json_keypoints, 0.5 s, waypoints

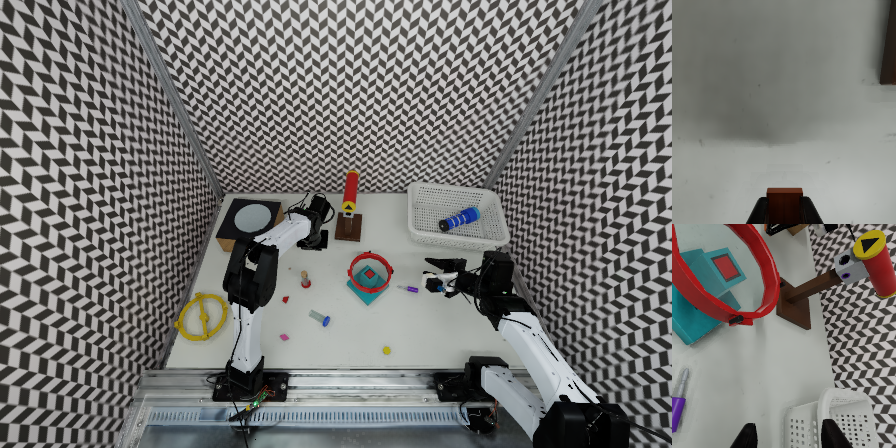R 280 -200 172, 64 64 -42, 61 -9 79, 37. L 433 149 55, 29 1 -96, -6 -100 -2, 19. Camera -118 68 881, 62 0 -79, 0 -100 0
{"right": {"points": [203.2, -277.6, 222.2, 262.2, -197.7, 148.9, 297.4, -203.0, 194.1]}, "left": {"points": [398.4, 147.9, 169.5, 432.2, 129.6, 54.2, 434.3, 168.1, 55.2]}}

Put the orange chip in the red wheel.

{"right": {"points": [203.1, -277.5, 222.5, 261.8, -197.7, 149.0, 297.4, -203.2, 194.1]}, "left": {"points": [353.9, 83.0, 297.5, 396.3, 60.8, 187.0, 401.3, 80.2, 186.8]}}
